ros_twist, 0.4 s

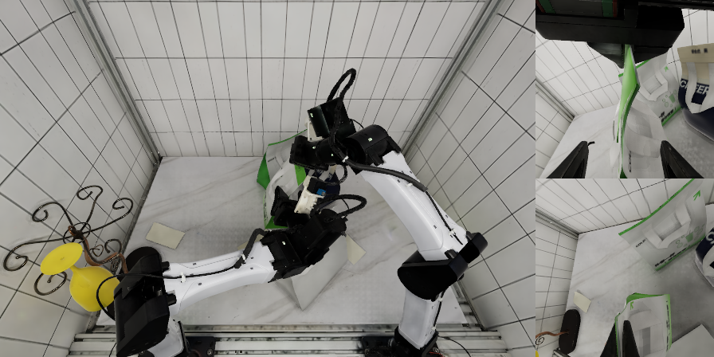R 410 -15 346, 58 43 -70, 9 -88 -47, 2. L 323 0 298, 98 16 -13, 9 -91 -40, 61. Camera -50 59 803, 64 0 -77, 0 -100 0

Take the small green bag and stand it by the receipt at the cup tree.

right_twist: {linear: {x: 0.000, y: 0.000, z: 0.000}, angular: {x: 0.00, y: 0.01, z: 0.00}}
right_gripper: {position: 0.000}
left_twist: {linear: {x: 0.017, y: 0.002, z: -0.001}, angular: {x: -0.01, y: -0.01, z: -0.01}}
left_gripper: {position: 0.050}
